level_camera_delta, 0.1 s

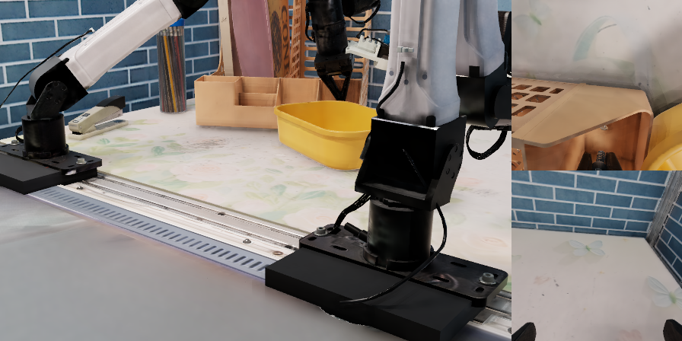R 392 174 849, 70 19 69, 72 -15 -68, 94. L 164 222 1217, 21 96 19, -18 23 -96, 8. Camera 296, 0 30 96, 100 0 0

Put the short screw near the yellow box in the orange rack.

R500500500500500500500 L504517503500501500492
